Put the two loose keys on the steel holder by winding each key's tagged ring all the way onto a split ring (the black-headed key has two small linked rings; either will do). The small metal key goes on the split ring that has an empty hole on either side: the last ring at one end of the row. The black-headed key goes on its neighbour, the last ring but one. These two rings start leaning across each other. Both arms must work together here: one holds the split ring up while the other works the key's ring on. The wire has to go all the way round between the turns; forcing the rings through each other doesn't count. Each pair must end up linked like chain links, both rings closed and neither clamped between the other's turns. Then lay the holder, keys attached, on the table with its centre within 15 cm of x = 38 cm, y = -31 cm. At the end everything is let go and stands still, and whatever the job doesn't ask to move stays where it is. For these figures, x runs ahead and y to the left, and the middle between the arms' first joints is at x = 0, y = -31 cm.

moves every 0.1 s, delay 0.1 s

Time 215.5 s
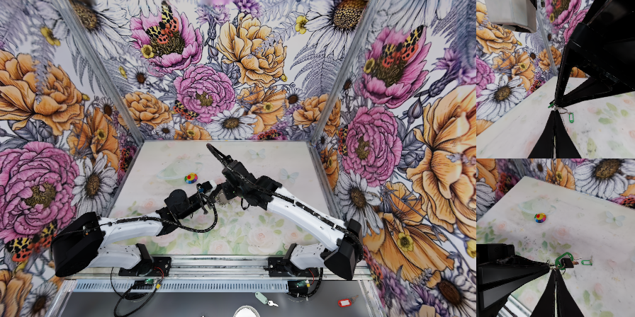C550 R488658350460571559587507550002 L483660350580500560558526423002

R504500501
R503500501
R503500501
R503500501
R503500501
R503500501
R502500501
R502500501
R502500501
R502500501
R502500501
R502500501
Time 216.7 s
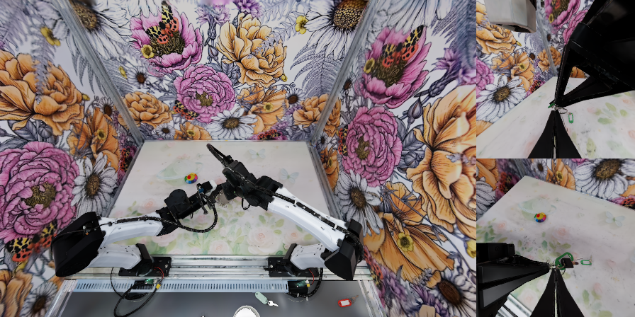C550 R489658350460571559586507550002 L483660350581499559557526422002

R503500501497500498500
R504500501494500497500
R504501501491499496500
R504503501489499495500 L499502501
R504506501488499494500 L499504501
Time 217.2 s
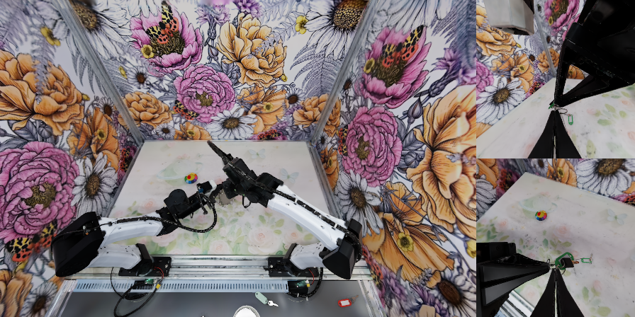C550 R489657350460574554586509551002 L484659350581498558557526422002

R505507500488498494500 L499504501
R506507499488498493500 L499504501
R506508499487498493500 L499504501
R506508498490499494500 L499504501
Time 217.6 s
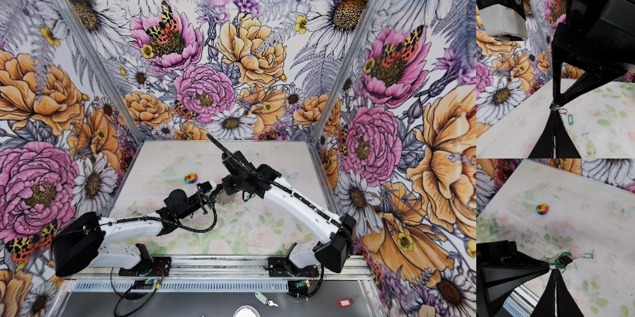C550 R489657350461580545585512551002 L484659350581498558557526422002

R506508498493500495500 L499504501
R506508498496500495500 L499504501
R505507499497500496500 L499503501
R504506500498500496500 L498502502
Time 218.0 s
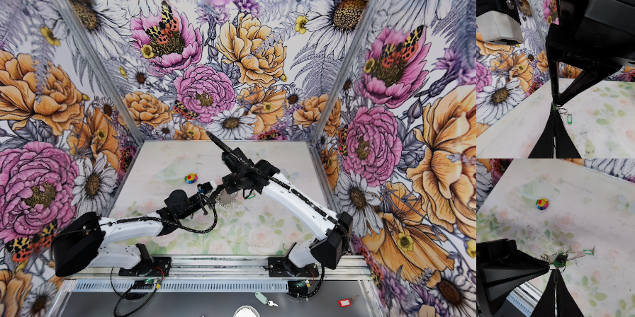C550 R490657349462583541585513551002 L484659349582499558556526421002

R504506501498500496500 L498502502
R504505501498501497500 L498502502
R503504501498501498500 L498501502
R503503501
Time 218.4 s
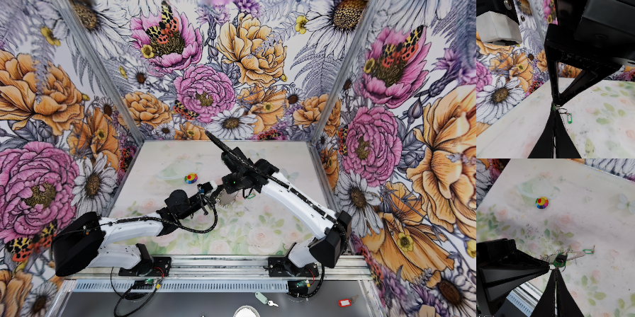C550 R490658349463584540585513552002 L484660349581499558556526422002

R503502500
R503502500
R503502500
R503502500
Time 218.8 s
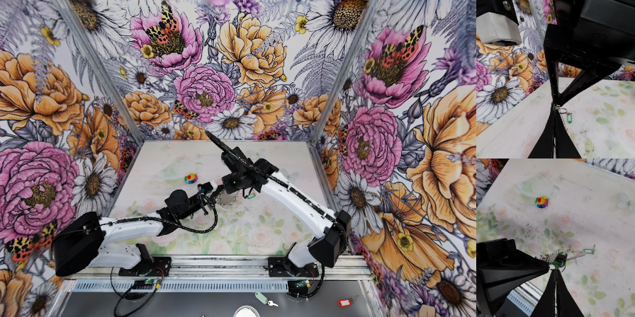C550 R490658349463584539585513551002 L484660349581500558556526421002

R503502500
R503502500
R502502500
R502501500
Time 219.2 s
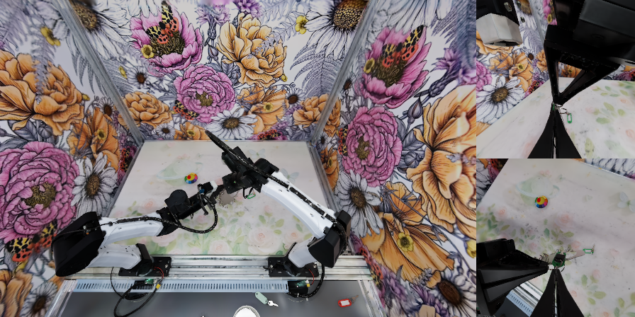C550 R490658350463584539585513551002 L484660349581500558556526421002

R502501500
hold
hold
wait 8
R500501499500500499514
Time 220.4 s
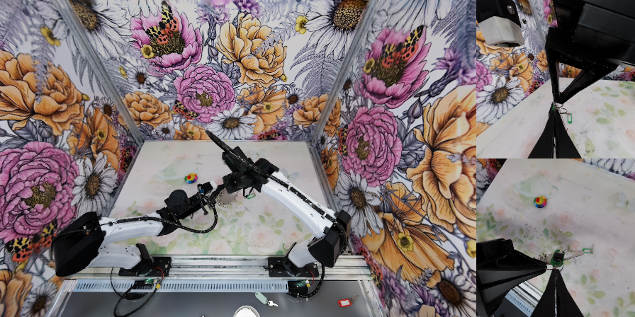C550 R490658350464584540585513551002 L484660349581499558556526422002

R500501499500500499513
R495500497500498502508
R479494496500494509500 L508500492500505500499
R475493495500493511500 L510500491500506500499
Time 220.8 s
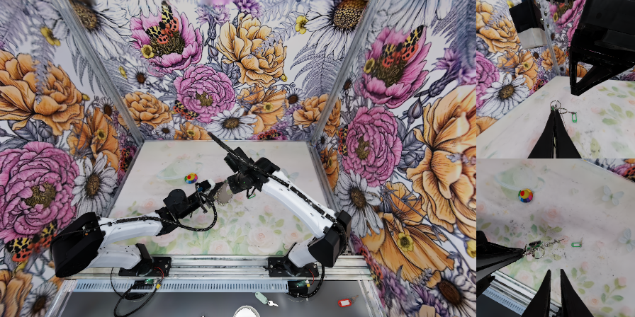C550 R497661351476588541589503545014 L481660352578499562560526425002

R476491496500494511500 L509500492500505500499
R478492496500494510500 L508500493500505500499
R483494497499495508500 L507500494500504500499
R491492496499497505500 L504500497
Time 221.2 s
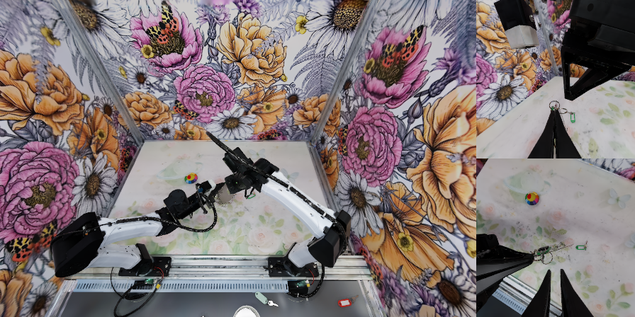C550 R493660350470586541587508548014 L482660351580499561559526423002

R498491495499498503500 L503500499
R503487494502497501500
R507482492505496501500
R508484492511492500500
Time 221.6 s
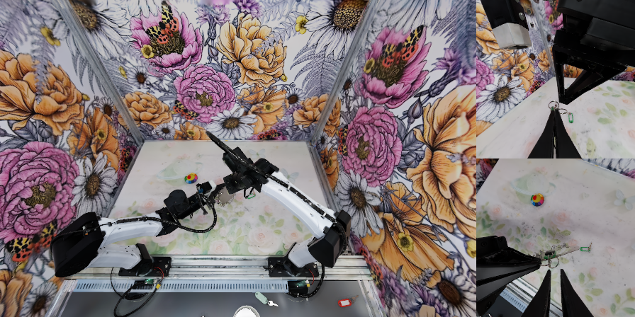C550 R492659350466585540586510550014 L483660350581499559557526422002

R508488492516488499500
R507496494520485498500 L500498501
R505499500522484497500 L500498501
R503497504524484498500 L500498501
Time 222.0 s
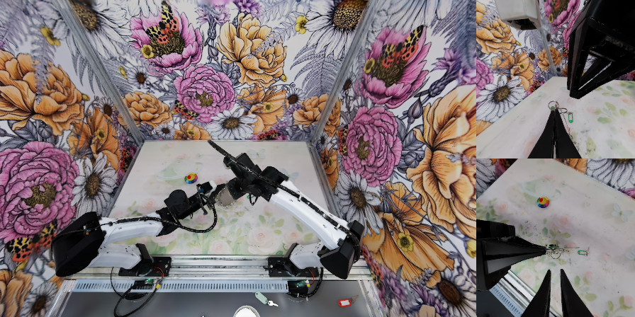C550 R494658346461580545579504561014 L483660350581499559557526422002

R501493505525484499500 L500498501
R501492505526484499500 L500498501
R500491504526483499500
R499492505527484499500
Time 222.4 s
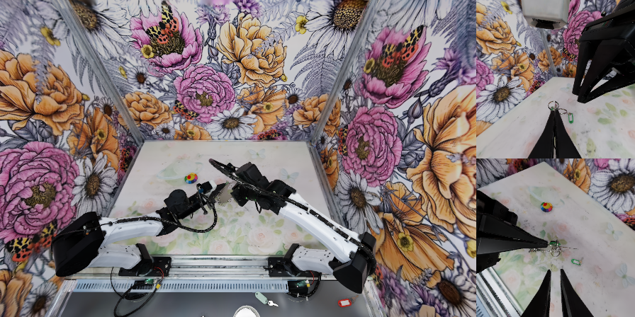C550 R495660345454571553567489573014 L483660350581499559557526422002

R498492506528486500500
R497493507529488500500
R497492508529490501500
R496490508531491501500
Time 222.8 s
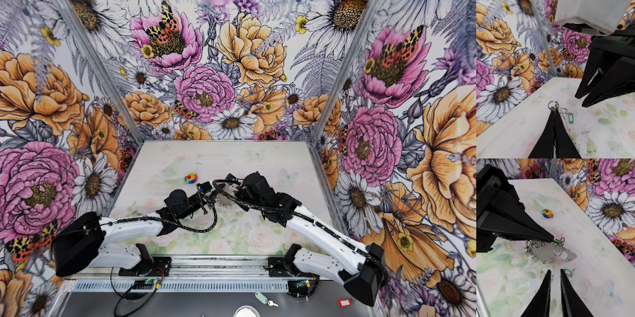C550 R496663345447559560555471578014 L483660350581499559557526422002

R496489508532491502500
R497488508532492502500
R497486509531493503500
R497484509532493503500
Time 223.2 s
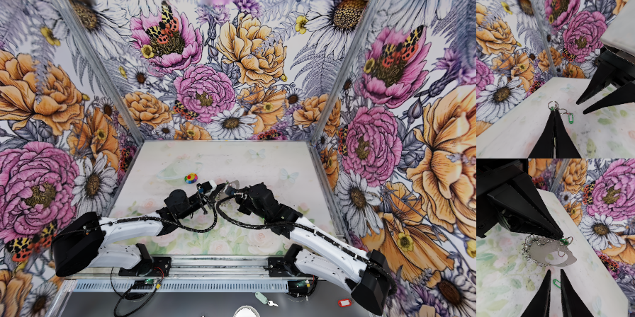C550 R496666345440544567546451574014 L483660350581499559557526422002

R497484508532492504500
R498484506532492504500
R498482506532492504500
R497480504533491505500
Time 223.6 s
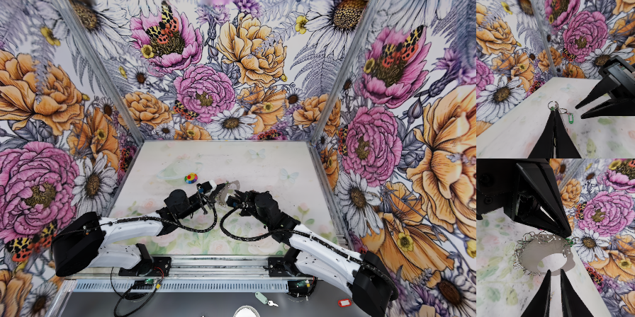C550 R495669347435527571540433563014 L483660350581499559557526422002

R497480503533490505500
R497480502525493504500
R497477500518495504500
R497473499513497505500
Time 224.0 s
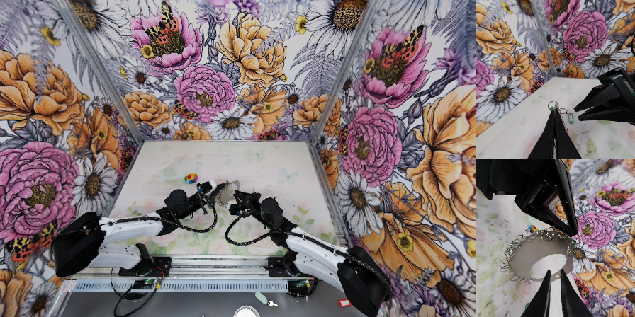C550 R495670348429511570535420549014 L483660350581499559557526422002

R499482501508499504500
R501489501505500502500
R501494502
R501497502
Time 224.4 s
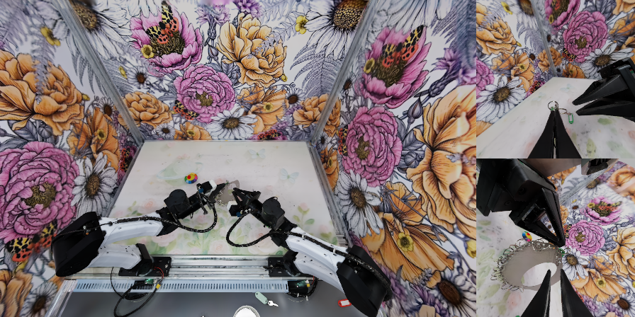C550 R494665347427503568537418543014 L483660350581499559557526422002

R501499502
hold
hold
hold
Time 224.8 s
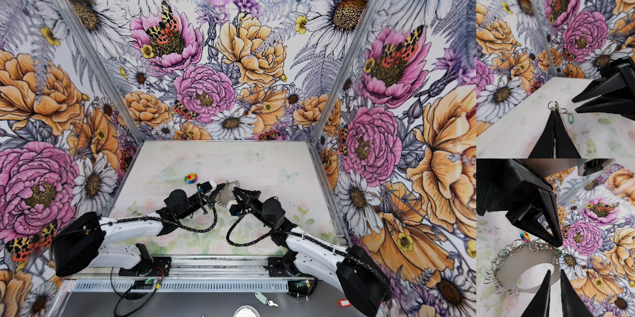C550 R494664348427502569537417542014 L483660350581499559557526422002

hold
hold
hold
hold
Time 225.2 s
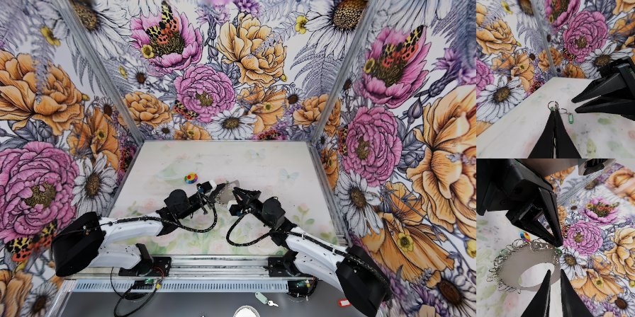C550 R494664348427502569537417542014 L483660350581499559557526422002

hold
hold
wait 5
R497500502
R494500504
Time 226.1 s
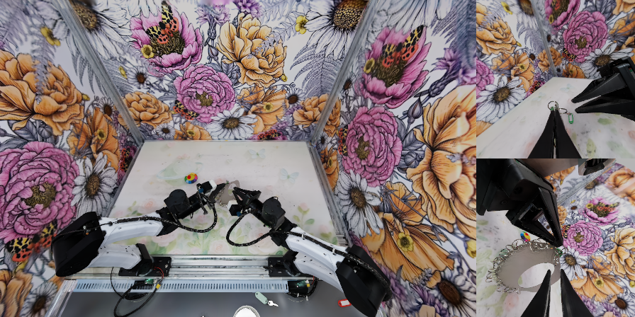C550 R494665348427502569537417542014 L483660350581499559557526422002

R493499505
R492493505
R492486506503500504500
R493483506503500504500
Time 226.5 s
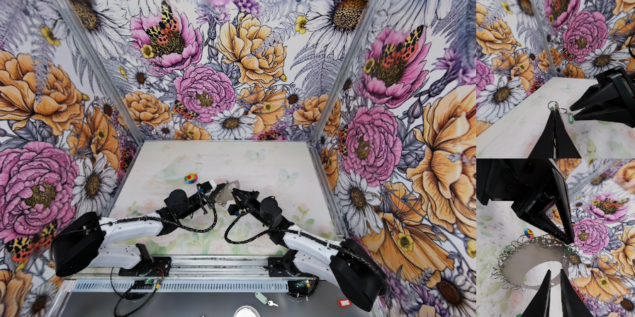C550 R493669349428507569535418545014 L483660350581499559557526422002

R493483505503500504500
R494484504503500504500
R495487503503500504486
R496488502502500503486
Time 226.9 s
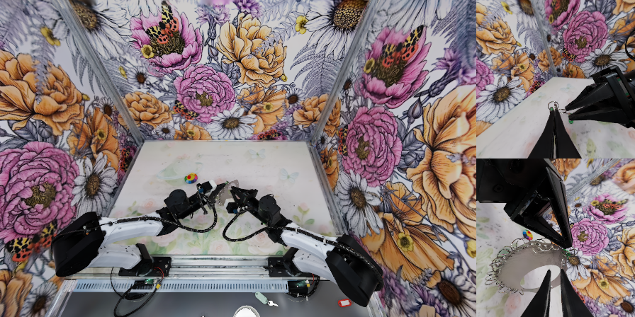C550 R492668351427506569535417544009 L483660350581499559557526422002

R497486502503500503500
R497486501502500503500
R497487501502500503500
R497488501502500503500
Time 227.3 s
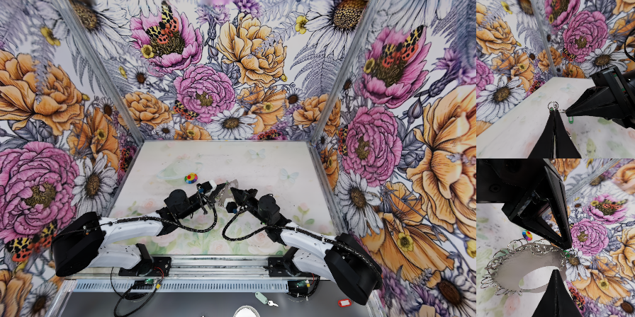C550 R492667351427505569535417544000 L483660350581499559557526422002

R498490500502500503500
R499493500
R500496500
R500498500
